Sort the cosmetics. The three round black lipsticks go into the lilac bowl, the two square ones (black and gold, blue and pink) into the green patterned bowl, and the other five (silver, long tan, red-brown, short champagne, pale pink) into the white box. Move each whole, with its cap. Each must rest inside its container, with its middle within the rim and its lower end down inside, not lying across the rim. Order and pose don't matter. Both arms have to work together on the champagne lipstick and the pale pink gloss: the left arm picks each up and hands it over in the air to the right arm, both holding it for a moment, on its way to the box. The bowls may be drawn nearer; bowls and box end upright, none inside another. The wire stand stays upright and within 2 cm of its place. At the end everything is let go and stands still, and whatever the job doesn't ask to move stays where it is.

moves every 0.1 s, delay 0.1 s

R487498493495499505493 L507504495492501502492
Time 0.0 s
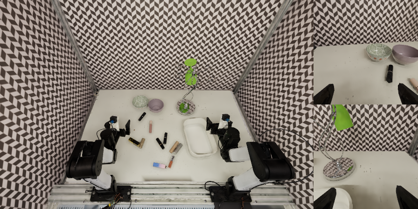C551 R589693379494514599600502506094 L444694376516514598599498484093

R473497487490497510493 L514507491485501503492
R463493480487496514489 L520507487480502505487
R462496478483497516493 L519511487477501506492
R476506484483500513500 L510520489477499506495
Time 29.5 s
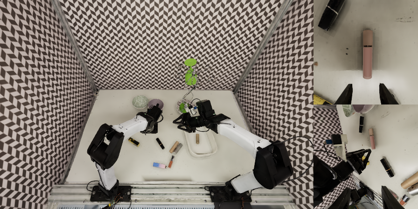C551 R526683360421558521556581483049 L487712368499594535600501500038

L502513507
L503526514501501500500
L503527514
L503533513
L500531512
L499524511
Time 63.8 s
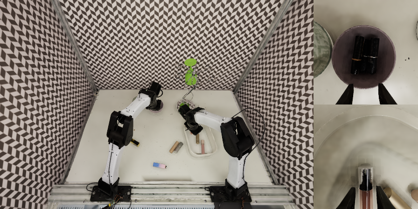C551 R562720371530593521559499419034 L493702402509592538599496485035

R499472498 L479473465497478497500
R499472497 L482475470498482497500
R495466491500499500500 L482475472498482498505
R492460484500497500500 L482478472498482498505
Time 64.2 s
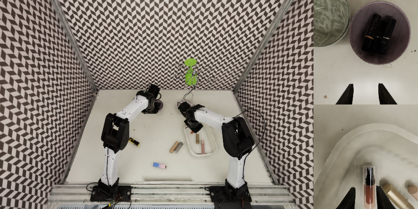C551 R562715372531593520559497419034 L488700394504594535600494503037

R489453483501497501500 L480482468497482498500
R481451479502496502500 L478483465497481498500
R478455474502496501500 L478483465497480498500
R478463470501497501500 L479483467497480498500
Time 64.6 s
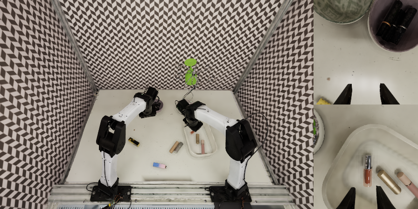C551 R556704368530593522564498423034 L483700385499595530598494521040

R475471467500497500500 L479485467497480498506
R474476466500498501500 L478488466496480498506
R473478467501499501500 L478490466496481499500
R472483466501499502500 L478491466496480499500
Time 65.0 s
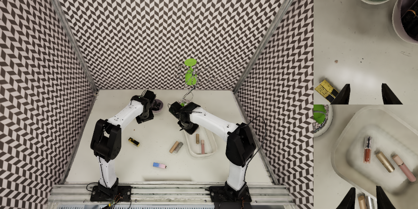C551 R546699359529593523569496428034 L478700376496597525592494538045

R472487466502500502500 L477492466496480499500
R473490468502500502500 L477493466496480499500
R472495468502500502500 L476495467496480499500
R471500469501500502500 L475497467496479498500
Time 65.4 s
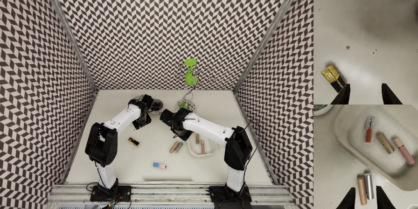C551 R536697350527593526573497431034 L474702367493598519584495554045

R472505471501500501500 L476498468496479498500
R473512472500500500500 L477501469496479498500
R474518473500500500500 L480502471496480498500
R477519476500500500500 L482503473496482498500
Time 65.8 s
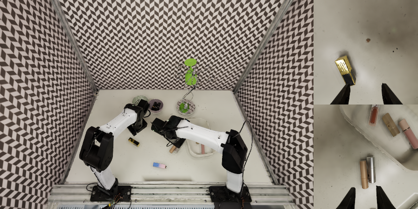C551 R526700341526592527576498435034 L467705358490599513572498569045

R482515482 L487500479497485498500
R488516488500501501500 L490500485498487497500
R492517492 L492501489499488497500
R494518493499501501500 L492502490499489497500
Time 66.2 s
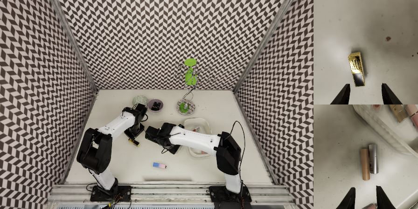C551 R521704338525592529577499436034 L464709354490599508562500578045

R496519492 L493501491499491498500
R497518492499500500500 L495499493499492498500
R497516492 L495498493499493498500
R497514492 L494499493499493498500
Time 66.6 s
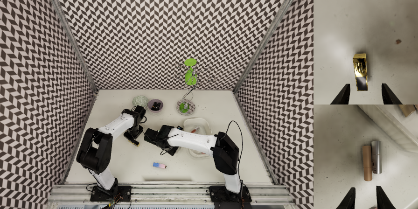C551 R520708337525592529577499437034 L463712353490599506557500582045

R497514492 L494500492498494499500
R498514492499500500500 L494500492498494499500
R500512492 L495498493499495499500
R501509493 L495497493498497499500
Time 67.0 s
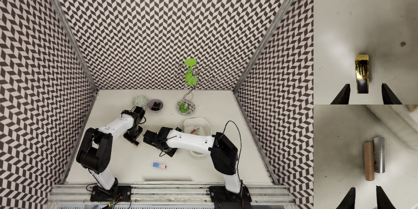C551 R519710336524592530578500437034 L463713352491599506553500585045

R501507494 L496495494
R502506494 L496494495
R502506493 L496494495
R503506493 L496494495
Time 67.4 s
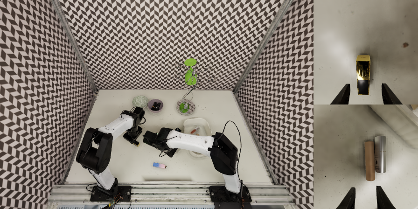C551 R519711336524593530578500437034 L463714352491599505552500585045

R502505494 L497494495
R501503496 L498494495
R500501498 L499494496
R500501498 L499495499
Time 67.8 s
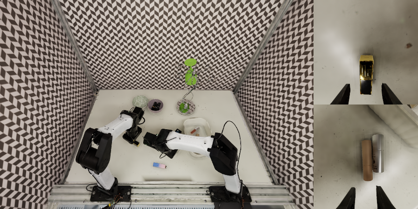C551 R519712335524592529578499437034 L462713350491600503551502586045

R500501498 L500497500
R500501498
L501499502
L501499502
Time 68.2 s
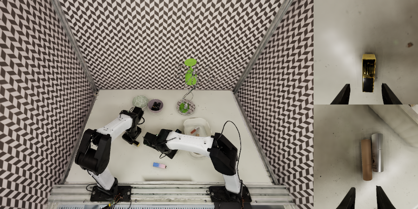C551 R519712335524593529578499437034 L461712350491600503551502586045

L501499502
L501499502
hold
hold
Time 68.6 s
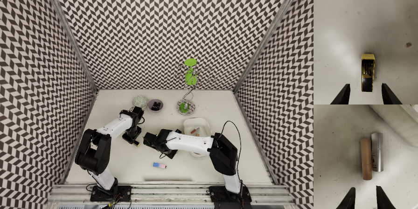C551 R519712335524593528578499437034 L462712350491600504551501586045

hold
hold
R503514504500499499500 L500515501
R507529507 L499530502501502500500
R506527507 L499530501
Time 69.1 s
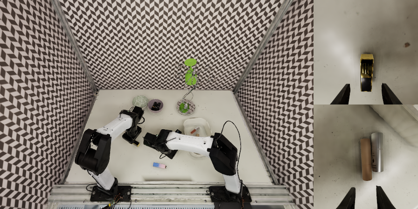C551 R520715334525593528578498437034 L462713351492600505551500586045

R502524509 L498533500
R498517513502498503500 L498530504
R498511512502498503500 L498524503
R499506509 L498519501
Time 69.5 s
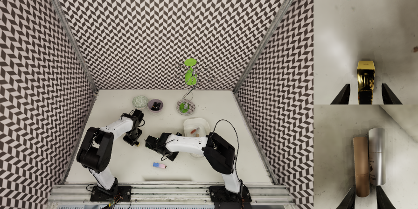C551 R522723335526593527578497437034 L462720351492600505551500586045

R497501508 L498513500
R497501507 L498511498
R497501507 L497511497498501502500
R497501507 L497511496497501502500
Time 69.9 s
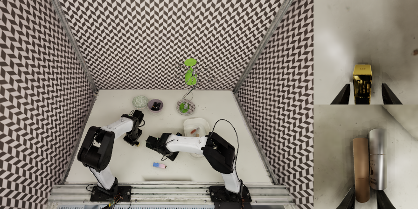C551 R522723335526593528578496438034 L462721352493599507551498586045

R497501507501499502467 L497510496497501502460
R497501507501499502467 L497506497499501501460
R499501506501499501482 L498502499500501501475
R499500506501499501482 L498502499500500501480
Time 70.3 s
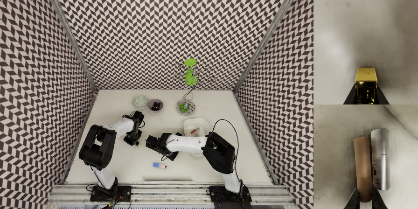C551 R522723336525593528579497438020 L462723351492600505552500585021

R499501505501499501482 L498501499500500501480
R499500503 L498501499500500501480
R500487503 L498485504503501501490
R502473503500498501490 L499469510505502501490
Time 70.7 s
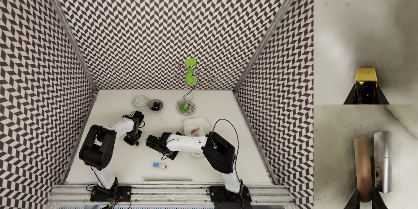C551 R522723337525593528579498439020 L462723351492600505552500585021

R508456505500494501490 L499454524512504501490
R513440506500490501490 L501441539519506501490
R520429508501487502490 L502436548524508501490
R525428510501485502490 L502438550525509502490
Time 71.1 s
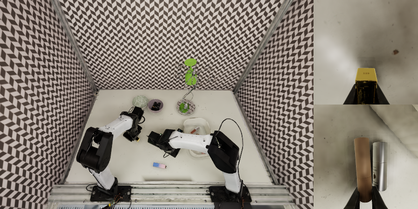C551 R524714340522593530583498444020 L462711360492598518557490582021

R527448509500487500490 L500455535518507502490
R524469506500489498490 L500470522512504501490
R519484502499491497490 L500479512508502501490
R516491499499492498490 L501482510507501500490
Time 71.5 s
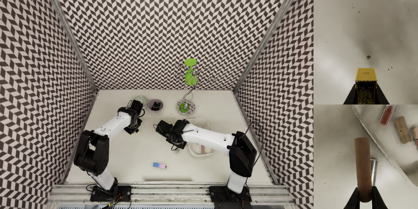C551 R532703344519593532588498452020 L462705366491596528562484577021

R512488500500494500490 L502482509507500499490
R509485502501495502490 L502482509506500499490
R507484502502496503490 L503483509506500499490
R506485501502496503490 L502487507505500499490
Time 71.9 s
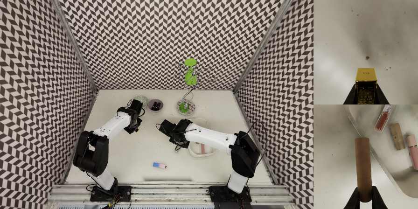C551 R535704345520593531590495457019 L462702368491595531562481576021

R505486500502496503490 L501494503
R502486500502497503490
R500486499502498503490
R499486498502499503490
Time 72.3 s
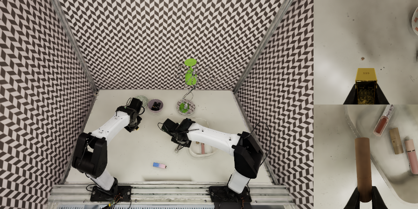C551 R537704346519593532591495459019 L462700368491594534562478576021

R500487497501500503490
R500487497501500503490
R500487497501500503490
R500488498
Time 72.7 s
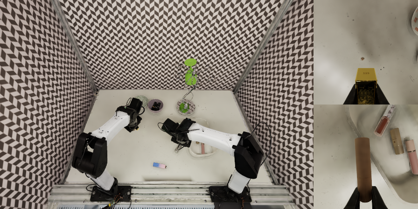C551 R537703346517593533591497460019 L462700369491594534562478576021

R501491498
R500496498
hold
hold
